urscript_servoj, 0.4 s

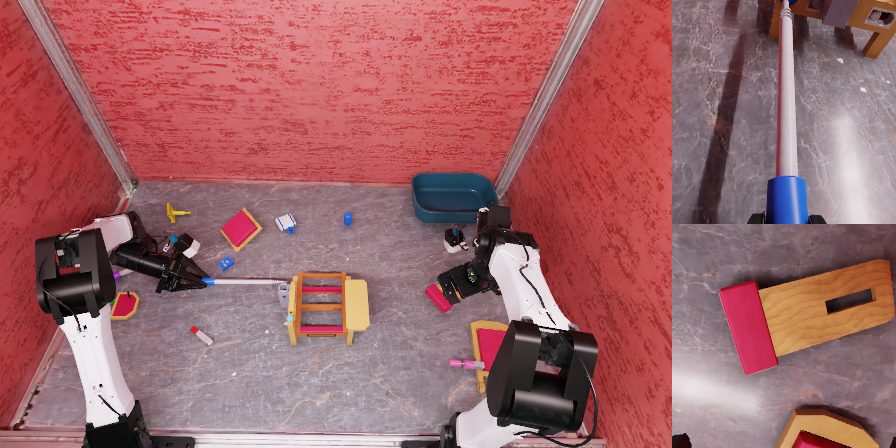R joints -10 90 71 -57 -1 -32, 321 -361 119, 24 -4 -97, 35 -93 12, 87. L joints 15 133 94 -84 56 113, 359 252 58, -9 -88 -46, -97 -2 23, 18. Camera -117 -55 872, 63 -1 -78, 1 -100 2
servoj([-0.1762, 1.5721, 1.2366, -0.9931, -0.0176, -0.5513]) # right
rq_move(4) # right
servoj([0.2612, 2.3230, 1.6355, -1.4686, 0.9851, 1.9764]) # left
rq_move(204) # left

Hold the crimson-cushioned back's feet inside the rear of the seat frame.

servoj([-0.3197, 1.5909, 1.2185, -1.1072, 0.0012, -0.4810]) # right
rq_move(1) # right
servoj([0.2607, 2.3328, 1.6343, -1.4802, 0.9775, 1.9700]) # left
rq_move(247) # left
